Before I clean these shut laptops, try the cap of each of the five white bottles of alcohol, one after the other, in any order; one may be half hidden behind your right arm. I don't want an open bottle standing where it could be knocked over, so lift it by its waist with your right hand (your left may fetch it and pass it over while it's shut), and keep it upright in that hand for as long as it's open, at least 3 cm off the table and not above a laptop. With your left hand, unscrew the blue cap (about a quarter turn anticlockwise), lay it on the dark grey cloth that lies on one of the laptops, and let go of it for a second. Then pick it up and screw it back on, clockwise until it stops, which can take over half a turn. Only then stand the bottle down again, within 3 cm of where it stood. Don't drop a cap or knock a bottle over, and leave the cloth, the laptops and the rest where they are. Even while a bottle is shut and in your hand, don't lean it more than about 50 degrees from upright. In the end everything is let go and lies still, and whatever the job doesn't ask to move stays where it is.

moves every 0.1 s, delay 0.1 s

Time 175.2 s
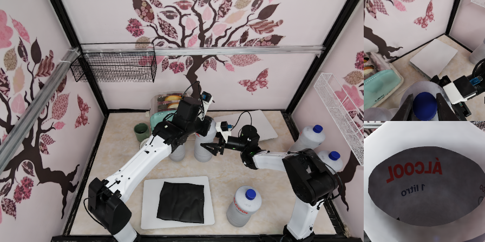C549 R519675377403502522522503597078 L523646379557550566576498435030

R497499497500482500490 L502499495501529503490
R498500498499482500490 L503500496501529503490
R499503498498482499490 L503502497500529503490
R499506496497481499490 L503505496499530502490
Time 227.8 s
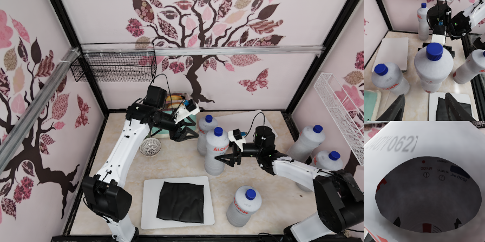C549 R529672360402514513514506599077 L507645363584552512516497401054

R477466517508509504490 L459503485502500498500
R479467516509509504490 L459505484502500498500
R479469516508509505490 L460504483502500498500
R479469516508509505490 L461504483502499498500
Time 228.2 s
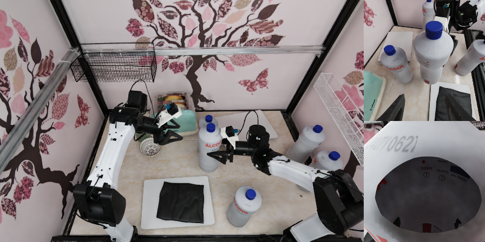C549 R522669361403515520521505598077 L492648363584552517521498402054

R479467517509509505490 L463505482502499498500
R478466519509509506490 L463506481502498498500
R477468520509509506490 L463506481502498497500
R477471520508509506490 L464506481502498497500
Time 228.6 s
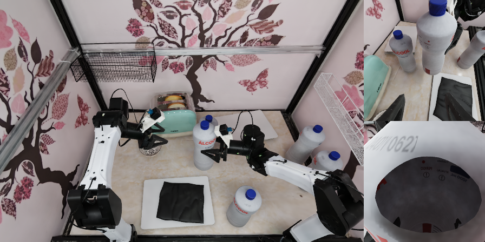C549 R516665363404514526526504596077 L478652361583552523528498404054

R474473522507511505490 L479502483502500497500
R471473524507512506490 L494497485502503498500
R468472526507514506490 L505494486501504498500
R467472527507515506490 L507493488501503498500
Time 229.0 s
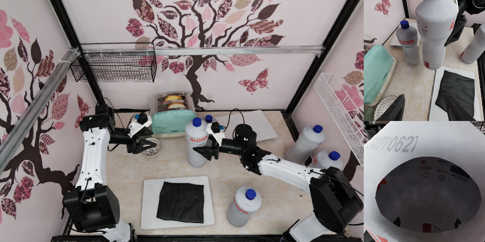C549 R508664365406515532533504594077 L470654360582551526530500405054

R465475529507518506490 L506493490500503497500
R463477531506520506490 L506493490500502497500
R463484535506523506490 L505493491500502498500
R465489538506525506490 L504495494
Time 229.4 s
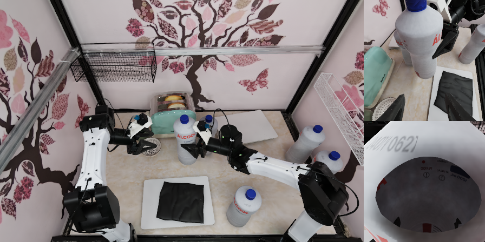C549 R496665369412517544545503589077 L471653358583550525529500404054

R475487535506522506490 L503497496
R484490539507521507490
R491488540508520508490
R492485541509518510490
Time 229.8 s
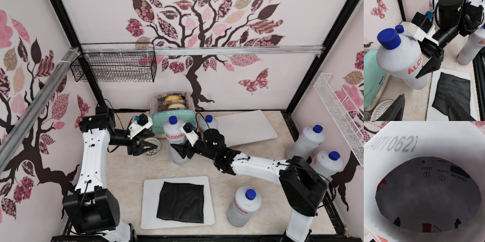C549 R490675376421524556558502581077 L472652357584549524528499404054

R492482536510516511490
R492471526512511512490
R492464521513509513490
R492460519514507515490
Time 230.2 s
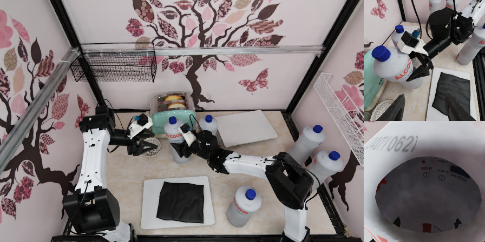C549 R490684382428529564567501575077 L472652357584549524528499404054

R491460519514506515490
R491463518513505515490
R492465517513505514490
R493465517513505513490
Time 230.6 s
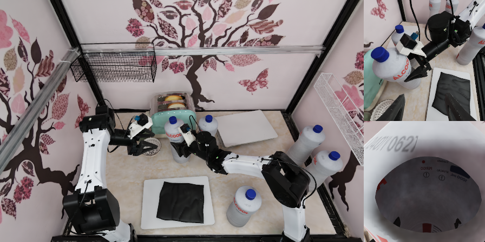C549 R490685384429527565568500573077 L472652357584549524528499404054

R493464518513505513490
R494464518513506513490
R494462517513505513490
R494460516513505513490
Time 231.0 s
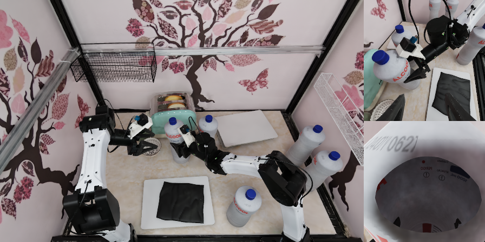C549 R489688385430527566569500572077 L472652357584549524528499404054

R494458515513504514490
R494457515513504514490
R494457515513504514490
R494459514512504513490
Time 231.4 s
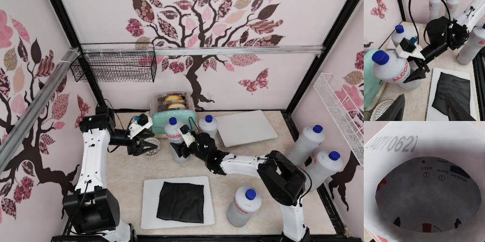C549 R489687385430526567569500572077 L472652357584549524528499404054

R495461512511504512490
R497465509510503511490
R498471506509502509490
R498478503507501507490
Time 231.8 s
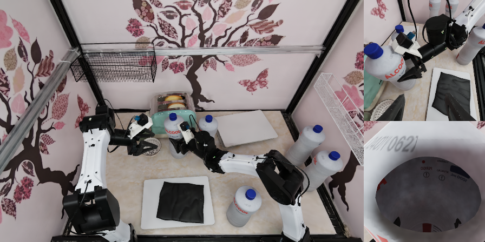C549 R488681388431517571572500570077 L472652357584549524528500404054

R498486501505500505490
R499491500503499503490
R499495499
R499498499
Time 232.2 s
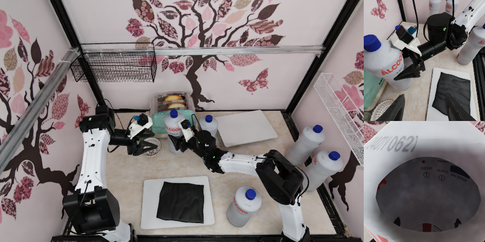C549 R488677389431511572572500569077 L472652357584549524528500404054

hold
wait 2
R500508499
R500514499
R500523499
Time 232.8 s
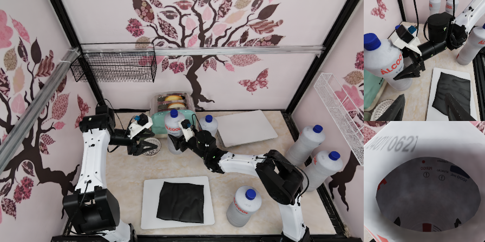C549 R488677389431510572572500569077 L472652357584549524528500404054

R501532498
R502537497
R503538496
R503534496
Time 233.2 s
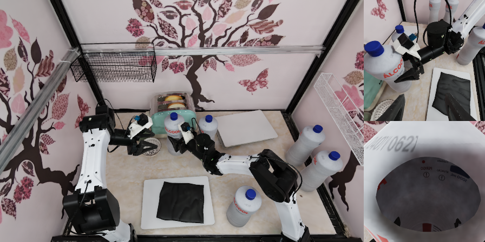C549 R487684390431509572572500569077 L472652357584549524528500404054

R503527496
R504521496
R504518495
R504517495
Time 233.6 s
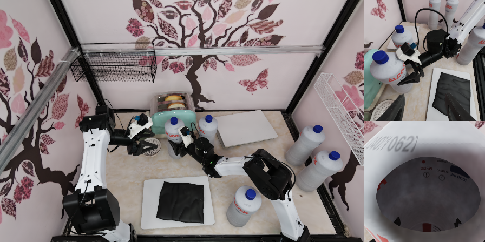C549 R487689390431510572572500569077 L472652357584549524528500404054

R504519495
R504522495
R504523495498500498490
R504521495497500497490
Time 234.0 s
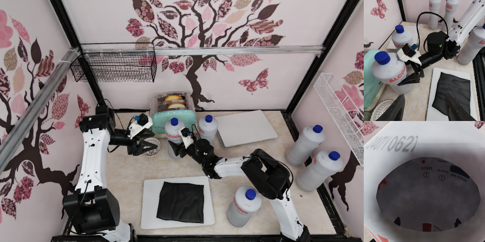C549 R487691390431508572572500569077 L472652357584549524528500404054

R504518495497500497490
R504515495497500498490
R504514495498500498490
R504514495498500498490
R504515495497500497490
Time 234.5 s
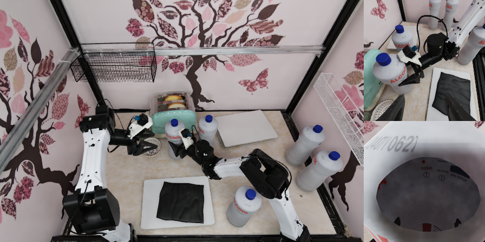C549 R487692390431508572572500569077 L472652357584549524528500404054

R503514496497500497490
R502510497498500498490
R501506499
R500504499
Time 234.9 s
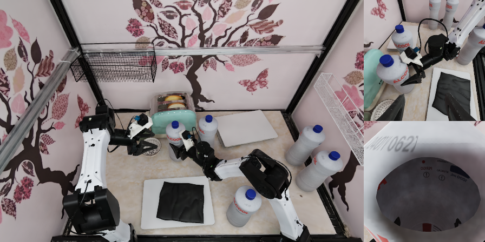C549 R488695389431510572572500569077 L472652357584549524528500404054

R500503499
R500503499
R500503499
R500503499
R500503499
R500503499
R500503499
R500503499
R499503500
R500503500
R499504500499500499519
R500506500499500499519
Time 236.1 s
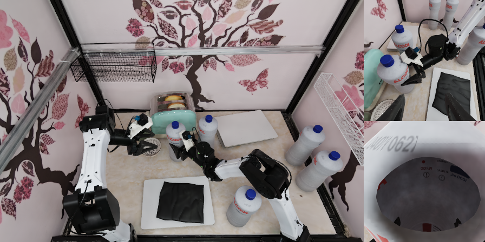C549 R488695389431510572572500569077 L472652357584549524528500404054

R500508500499500499517
R500521499495500495500
R500530500492500492500
R500536500491500490500
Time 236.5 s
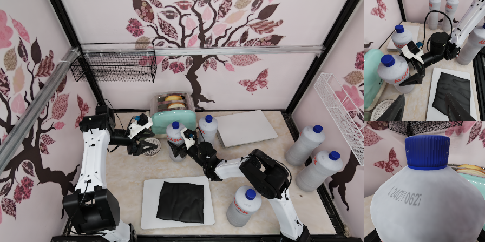C549 R488687389431498572572501569094 L472652357584549524528500404054

R500538500490500489500
R500539500490500489500
R500540500489500488500
R500540500489500489500
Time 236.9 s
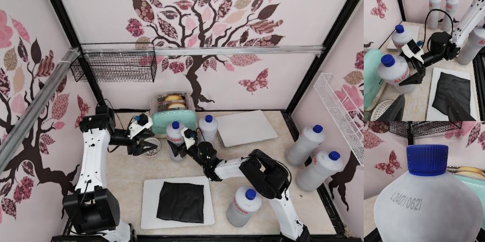C549 R488686389431497572572501569094 L472652357584549524528500404054

R500539500489500489500
R500536500490500490500
R500532500492500491500
R500525500493500493500
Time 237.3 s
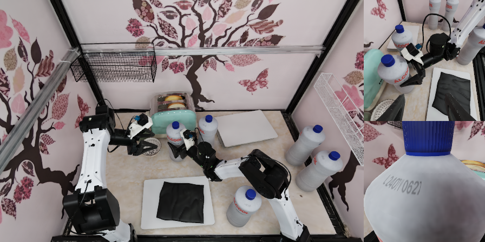C549 R488692389431504572572501569094 L472652357584549524528500404054

R500517499495499495500
R500508499497500497500
R500505500
R501505500
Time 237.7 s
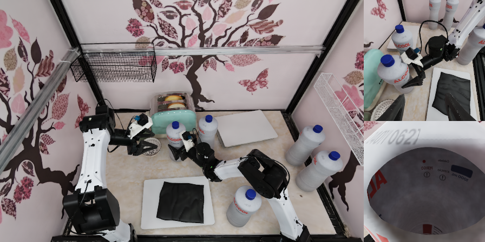C549 R488695389431508572572501569094 L472652357584549524528500404054

R501505499
R501504499
R501503499
R501502499
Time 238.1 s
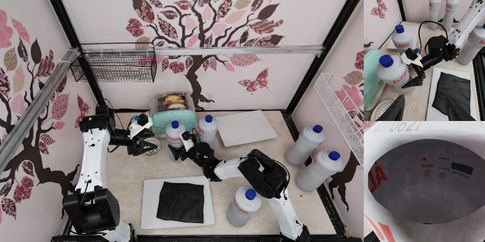C549 R488696389431510572572501569094 L472652357584549524528500404054

hold
hold
hold
hold
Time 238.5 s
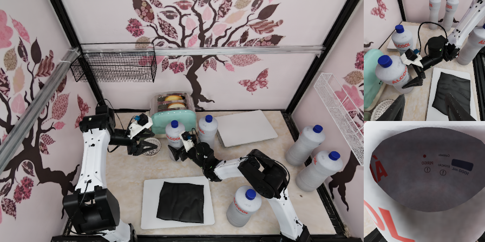C549 R488696389431511572572501569094 L472652357584549524528500404054

R503502497498500498500
R506504495495501495500
R508504493493502493500
R508501492493502493500
R509500492493503493500
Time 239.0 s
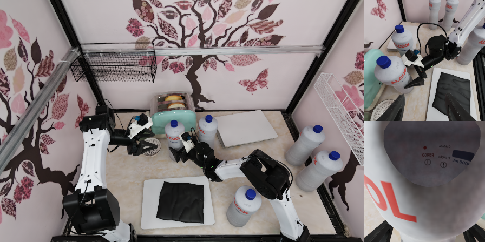C549 R489698387432519571572501569094 L472652357584549524528500404054

R510499492493503493500
R512499490492503492500
R513499489492503492500
R515499485490503490500
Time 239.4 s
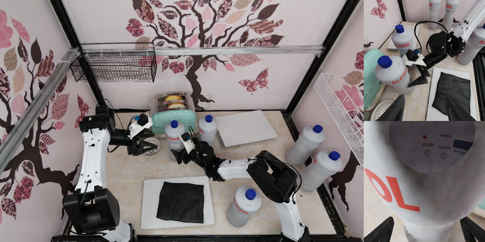C549 R492699384435531570574500568094 L472652357584549524528500404054

R516499482488503489500
R519491476487501488500
R522483472487500488500
R527474472489499490500
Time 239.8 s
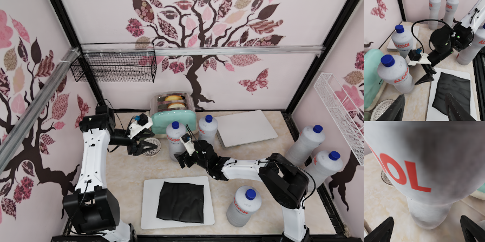C549 R497700376441549564574500567094 L472652357584549524528500404054

R531471472490498491500
R530475474491496491500
R535481477492494492500
R538484479493491493500
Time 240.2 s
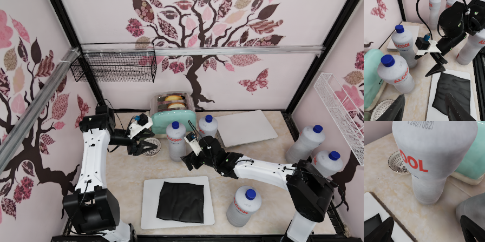C549 R504692368445560558573500569094 L472652357584549524528500404054

R542483482494490494500
R531484487497491496500
R529483488499489498500
R531485488499487498500
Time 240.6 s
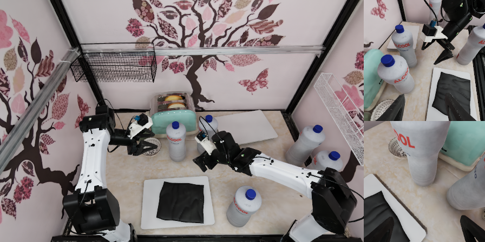C549 R518688363446568549568501573094 L472652357584549524528500404054

R537484487500485499500
R530482492501488500500
R528484491502487501500
R529487491502486500500
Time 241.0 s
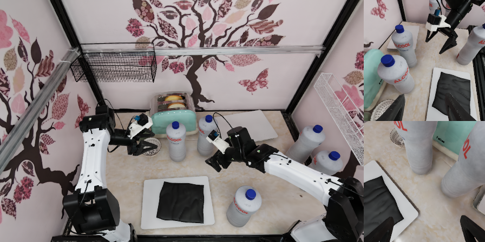C549 R530685361444572542562502578094 L472652357584549524528500404054

R536488490502485500500
R529487492503487501500
R528488489503486502500
R529491487503485502500
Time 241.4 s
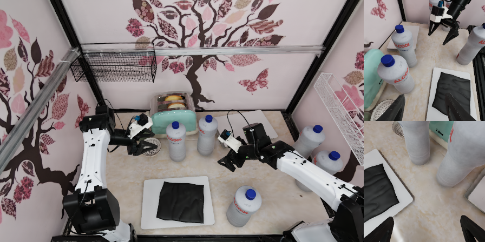C549 R542683359442573536555502583094 L472652357584549524528500404054

R535492485502484502500
R528492488503487502500
R525492484503486502500
R526492480504485502500
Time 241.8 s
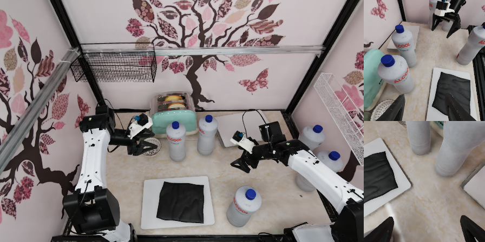C549 R554684356440575530549504587094 L472652357584549524528500404054

R533492478504485502500
R526492482504487502500
R522494476504486502500
R520494471504485503500
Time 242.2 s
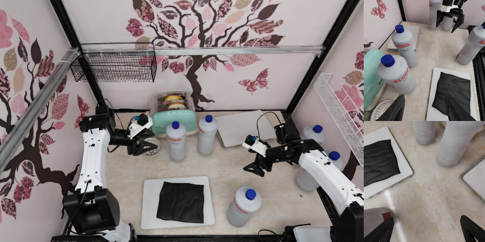C549 R565684351439576524541504591094 L472652357584549524528500404054

R525493467504485503500
R518494473504488503500
R511496467503487504500
R507496460503486504500
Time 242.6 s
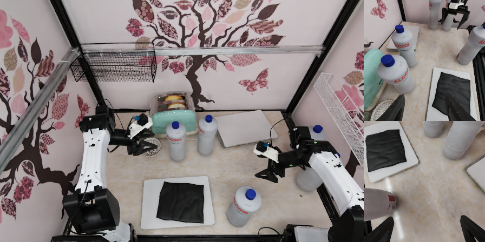C549 R573684344438576520533503594094 L472652357584549524528500404054

R508496453503486504500
R505495463503489504500
R498495461502488504500
R494496458502488504500
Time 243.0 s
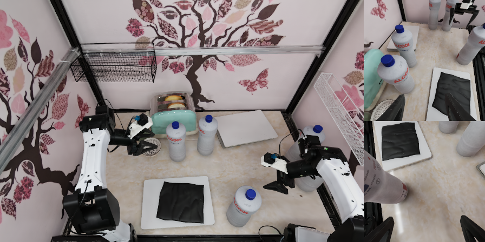C549 R577684332436576514524502597094 L472652357584549524528500404054

R492496455502489504500
R493495460502491504500
R491495467501493505500
R491497473500494505500
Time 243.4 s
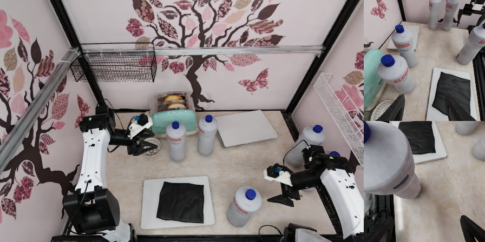C549 R576684320435575510515501599094 L472652357584549524528500404054

R491497477499495505500
R491496481500496504500
R492495484500497504500
R493496486500498504500
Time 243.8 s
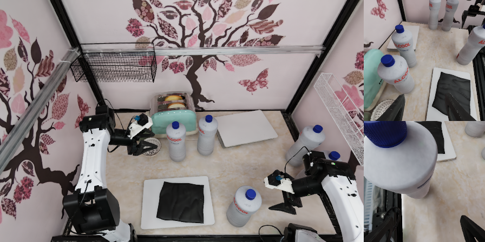C549 R575684315435575507512501599094 L472652357584549524528500404054

R493496487500498504500
R493497488500498504500
R493497488500497504500
R493497490500498504500
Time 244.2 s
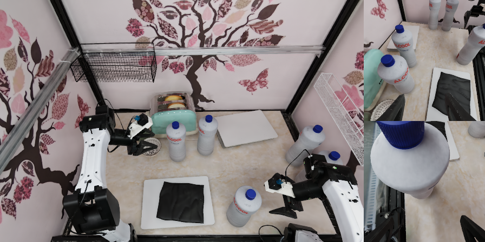C549 R574684312434575506511501599094 L472652357584549524528500404054

R494497492500498504500
R494496495500499504500
R495496496500499504500
R495496497500499504500
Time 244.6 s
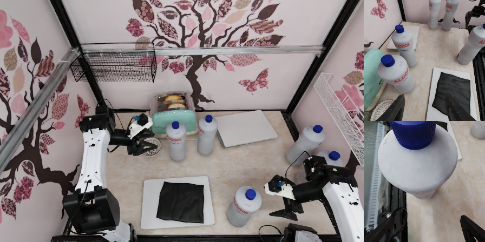C549 R574684310434575506510501600094 L472652357584549524528500404054

R495496497500499504500
R496497498500499504500
R497497498500500503500
R498498499
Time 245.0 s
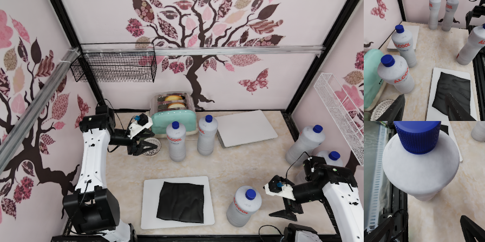C549 R573683310432573505508501600094 L472652357584549524528500404054

hold
hold
hold
hold
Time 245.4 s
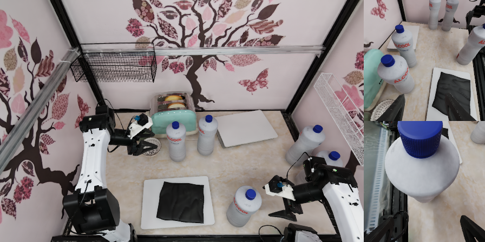C549 R572683310431573505508501600094 L472652357584549524528500404054

R495506501500501505500
R489512503502501509500
R485516506504502513500
R483515512509503514500
R482514513509503516500
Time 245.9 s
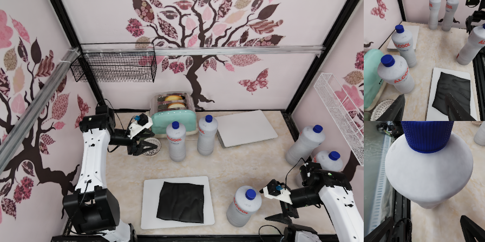C549 R568688308424565505510505599094 L472652357584549524528500404054

R481513511508503517500
R483509511507503517500
R485505511507503516500
R487500512507502514500
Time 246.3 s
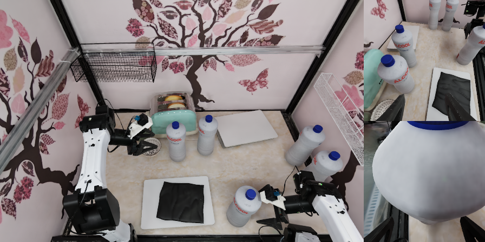C549 R563694307415551508512504599094 L472652357584549524528500404054

R489498512507502513500
R490496511507501512500
R492496511506501511500
R492495510506501510500
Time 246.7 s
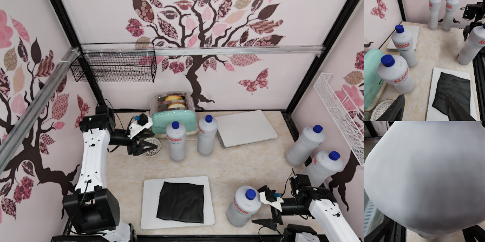C549 R560694308409541510513503599094 L472652357584549524528500404054

R493496510506501510500
R493496509506500510500
R493496510506500510500
R493495509505499510500
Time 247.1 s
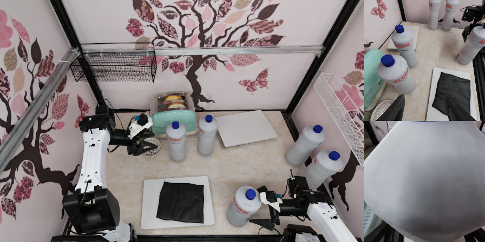C549 R558694309406532511513503599094 L472652357584549524528500404054

R494496508505499510500
R495495509506499509500
R495496508505498509500
R495496507505497508500
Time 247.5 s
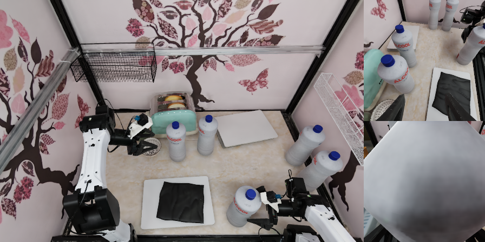C549 R556695309403523511512503599094 L472652357584549524528500404054

R495496507505497507500
R495496506505497506500
R495496506506497506500
R495496506506497506500
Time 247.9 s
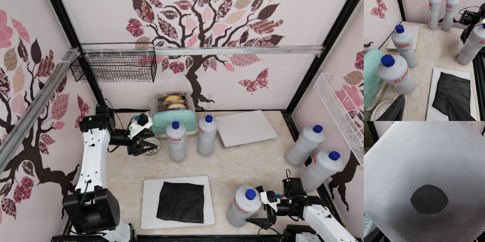C549 R555695309402517508509503600094 L472652357584549524528500404054

R496496506506497505500
R496495507505497505500
R496495507505497504500
R495498504504496503500
